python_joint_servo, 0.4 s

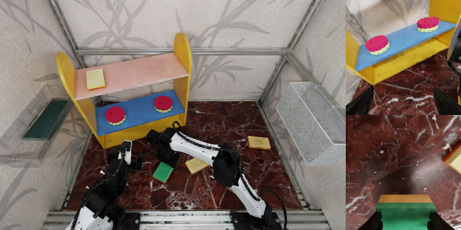R joints 57 136 121 -75 1 87, 252 80 57, 2 -1 -100, -50 -87 0, 57. L joints -31 25 24 -21 -29 2, 242 256 203, 95 1 -33, -7 -97 -21, 93. Camera -116 60 879, 64 0 -77, 0 -100 0
right.servo_j([1.000, 2.366, 2.108, -1.308, 0.020, 1.520])
right.gripper.move(0.057)
left.servo_j([-0.534, 0.438, 0.418, -0.361, -0.507, 0.032])
left.gripper.move(0.093)

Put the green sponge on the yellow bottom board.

right.servo_j([0.852, 2.303, 2.228, -1.249, -0.119, 1.226])
right.gripper.move(0.045)
left.servo_j([-1.111, 0.614, 0.336, -0.111, -0.949, -0.019])
left.gripper.move(0.094)
